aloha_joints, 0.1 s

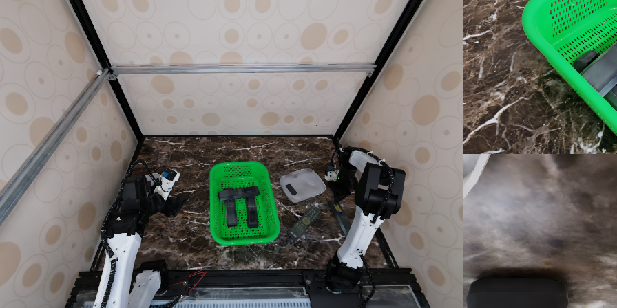R joints -17 121 88 -71 6 -26, 317 -423 38, -26 -3 -97, 17 -99 -1, 6. L joints 7 45 44 -41 32 27, 248 245 223, 68 -46 -57, -56 -83 0, 72. Camera -129 65 881, 65 -1 -76, -1 -100 1
[0.118, 0.794, 0.763, -0.720, 0.558, 0.468, 0.77, -0.305, 2.107, 1.544, -1.242, 0.111, -0.458, 0.06]

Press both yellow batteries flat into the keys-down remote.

[0.118, 0.794, 0.763, -0.720, 0.558, 0.468, 0.78, -0.300, 2.094, 1.563, -1.294, 0.124, -0.450, 0.06]
